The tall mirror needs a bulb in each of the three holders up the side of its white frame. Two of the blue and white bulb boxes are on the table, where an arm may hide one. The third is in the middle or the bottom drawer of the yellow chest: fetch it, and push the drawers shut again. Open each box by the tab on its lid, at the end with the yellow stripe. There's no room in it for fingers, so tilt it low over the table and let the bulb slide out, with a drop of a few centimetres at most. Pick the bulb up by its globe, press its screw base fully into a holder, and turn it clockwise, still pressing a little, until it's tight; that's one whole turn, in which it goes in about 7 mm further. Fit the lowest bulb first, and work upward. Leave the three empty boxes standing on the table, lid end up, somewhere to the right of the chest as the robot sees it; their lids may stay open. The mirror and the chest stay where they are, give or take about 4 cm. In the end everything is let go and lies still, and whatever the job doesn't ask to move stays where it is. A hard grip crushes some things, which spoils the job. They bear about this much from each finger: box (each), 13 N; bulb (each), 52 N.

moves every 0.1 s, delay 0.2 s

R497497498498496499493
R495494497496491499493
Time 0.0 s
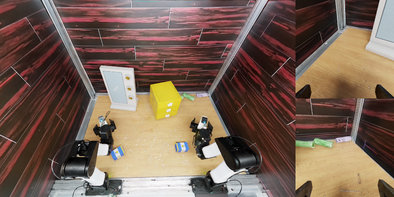C549 R596686363537511592593489464086 L418693362455530584589504546088

R491488494492485497500
R488486493489480496500
R483491491485476495500
R480502491480474494500
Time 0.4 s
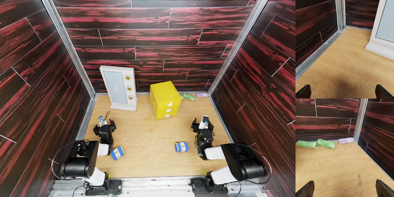C549 R595678361527512596596488475081 L418693362455530584589504546088

R477508491478473493500
R475506491478472493500
R475505488479472492500
R475504486480472492500
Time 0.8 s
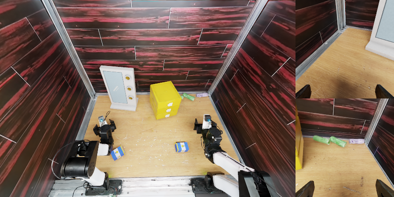C549 R591676358506525597598480499081 L418693362455530584589504546088

R475505483481472492500
R475506481481472493500
R475506479482472493500
R476506477484472493500
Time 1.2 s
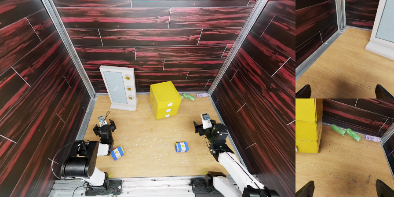C549 R587676355488540591594475523081 L418693362455530584589504546088

R476507474485472492500
R477508472485472492500
R477509471486472492500
R479510471486472492500
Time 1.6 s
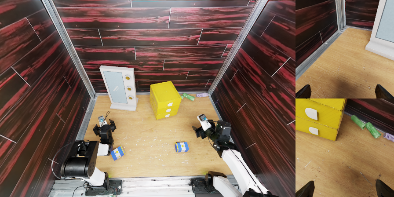C549 R581678349470556577582474551081 L418693362455530584589504546088

R479514469486473493500
R480514468486473493500
R480514468487473493500
R481513468488472493500
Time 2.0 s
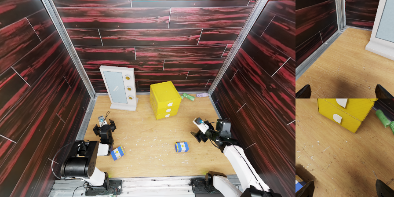C549 R577683343460567562567476570081 L418693362455530584589504546088

R481514469488472493500
R480514468488472494500
R480513469488471494500
R481513470489472494500
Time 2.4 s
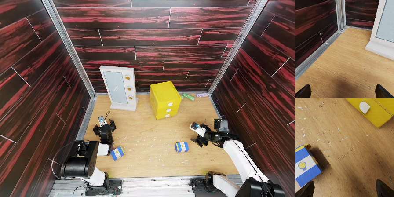C549 R573689335453579540543482588081 L418693362455530584589504546088

R483513473489472494500
R485513475489473494500
R488513479489473493500
R490511482489475494500
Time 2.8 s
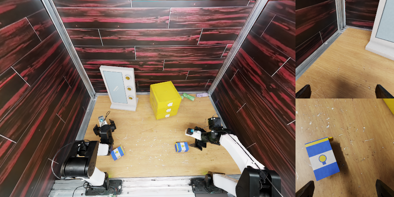C549 R568695329450585518517489598081 L418693362455530584589504546088

R493507484491480495500
R495505486493487497500
R495503487495491498500
R495504489495493498500
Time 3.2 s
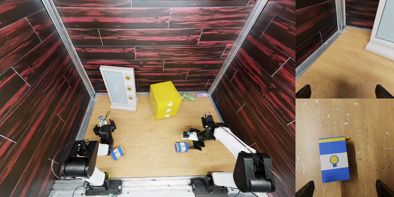C549 R566699327452587505500494600081 L418693362455530584589504546088

R494505490495494499500
R494506491495495499500
R495506492495496499500
R496504492496497499500
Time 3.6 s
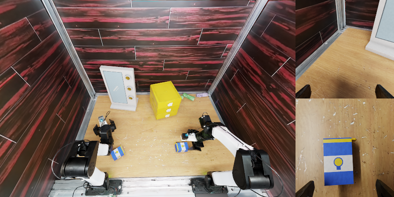C549 R565700326453588501495496600081 L418693362455530584589504546088

R497502492496498499500
R498500491496498500500
R498500491496498500500
R499500491495499500500
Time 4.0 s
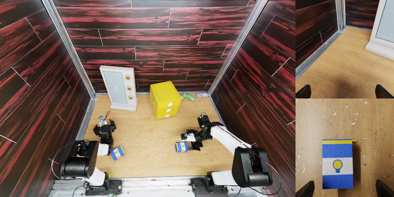C549 R564701327454589501493496600081 L418693362455530584589504546088

R499500491495499500500
R499500491495499500500
R499499492496499500500
R499499494
R499498497
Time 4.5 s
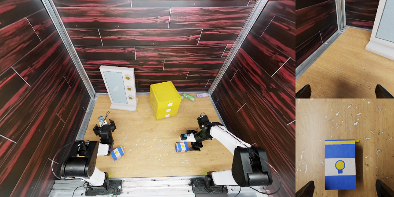C549 R564702325454589498493499600081 L418693362455530584589504546088

hold
R500498501
R500498502
R500499503
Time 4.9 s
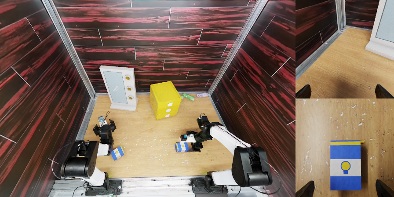C549 R564702324454589496492501600081 L418693362455530584589504546088

R500499503
R500499502
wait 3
R497503501501500498500
R494505500501500496500
R490511500502500493500
R489516499502502490500
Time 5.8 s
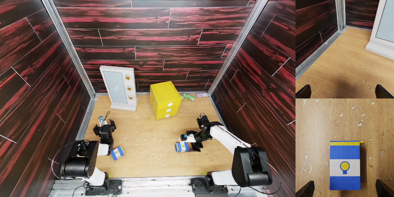C549 R563702324454589496491500600081 L418693362455530584589504546088

R491521499501503491500
R495522499500504493500
R498521502500505496500
R500517501500504497500
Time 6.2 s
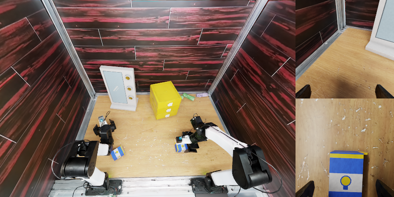C549 R558706324461592496488499599081 L418693362455530584589504546088

R500515500500504498500
R499514500500503498500
R499515499
R498516498
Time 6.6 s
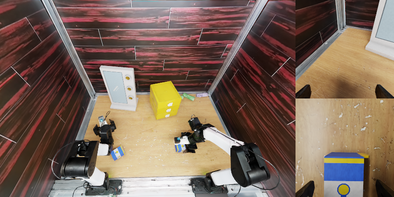C549 R558708324462592497490499599081 L418693362455530584589504546088

R499515497
R499513497
R500511498
R501508498
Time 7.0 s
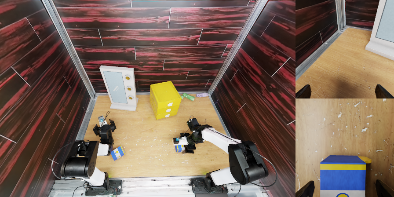C549 R557711324462593497490499600081 L418693362455530584589504546088

R502507497
R502507496
R502507496
R502506497
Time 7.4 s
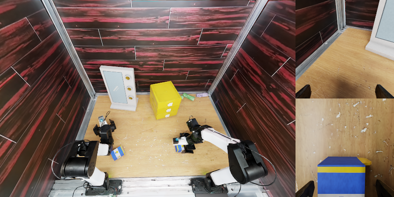C549 R557712324462593497491499600081 L418693362455530584589504546088

R501503499
hold
hold
hold
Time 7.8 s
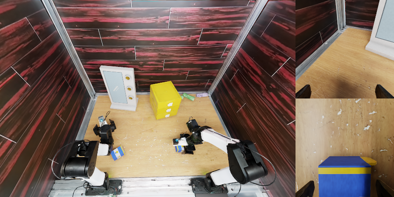C549 R557713324463593498492499600081 L418693362455530584589504546088

hold
R500500499500500500466
R500500499500500500466
R500500499500500500482
